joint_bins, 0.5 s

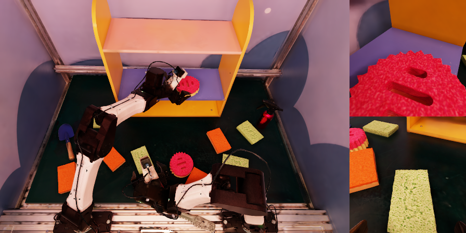R joints 82 111 48 21 47 33, 185 88 58, 80 38 -46, 43 -90 -1, 97. L joints -28 131 102 7 29 12, 524 -71 173, 48 -81 -34, -86 -50 0, 85. Camera -104 -4 857, 57 -2 -82, 0 -100 3

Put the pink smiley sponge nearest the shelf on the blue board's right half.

128 128 128 128 128 128 254 127 136 133 135 129 128 184
